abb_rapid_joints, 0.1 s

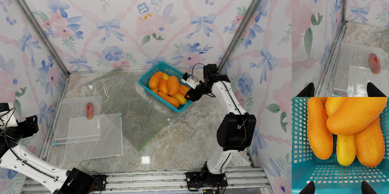R joints -3 106 94 -58 -21 -45, 428 -265 156, 34 34 -88, 72 -70 0, 59. L joints 65 62 75 -59 41 33, 210 494 318, 82 20 -54, 25 -97 1, 73. Camera -85 -2 918, 55 -1 -84, -3 -100 -1
T_ROB_R: MoveAbsJ [-2.9,105.9,93.7,-57.7,-20.7,-44.9], vmax, fine, tool0;
T_ROB_R: g_MoveTo 59.4;
T_ROB_L: MoveAbsJ [65.3,61.7,75.3,-59.4,40.8,32.8], vmax, fine, tool0;
T_ROB_L: g_MoveTo 73.5;

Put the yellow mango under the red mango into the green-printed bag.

T_ROB_R: MoveAbsJ [-4.1,109.6,96.9,-60.1,-22.2,-46.8], vmax, fine, tool0;
T_ROB_R: g_MoveTo 59.9;
T_ROB_L: g_MoveTo 74.7;
